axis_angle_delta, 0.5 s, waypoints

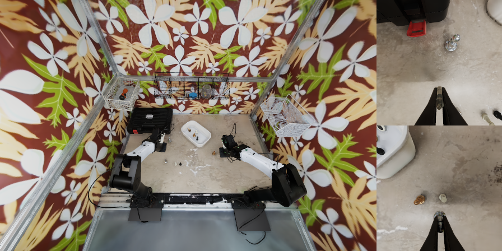R 298 -196 77, 44 3 -90, 9 -100 1, 12. L 344 257 58, 42 -7 -91, -15 -99 0, 11. Camera -116 66 895, 63 -1 -78, 0 -100 1

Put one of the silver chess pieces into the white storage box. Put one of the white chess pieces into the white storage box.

right position: 0.1 0.0 0.9; rotation: 0.34 -0.94 -0.01 1.1; gripper: 0.0
left position: 0.2 -0.3 2.7; rotation: -0.12 -0.93 0.36 2.2; gripper: 0.0
